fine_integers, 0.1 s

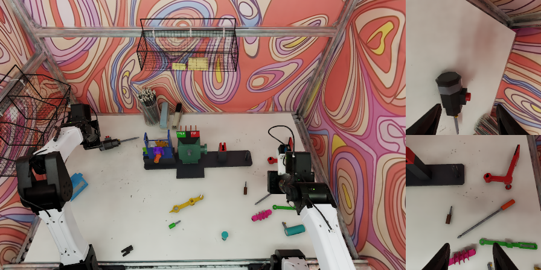R 257 -309 184, 62 -1 -79, -1 -100 0, 50. L 515 407 107, 55 21 -81, 78 20 59, 66. Camera -129 -56 880, 64 0 -77, -1 -100 0
25667,-30918,18425,29642,-213,10224,5000,51520,40745,10698,16383,21530,7497,6555

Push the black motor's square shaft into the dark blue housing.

25654,-30914,18409,29647,-206,10208,5030,50115,39698,7796,16749,22250,5920,6666
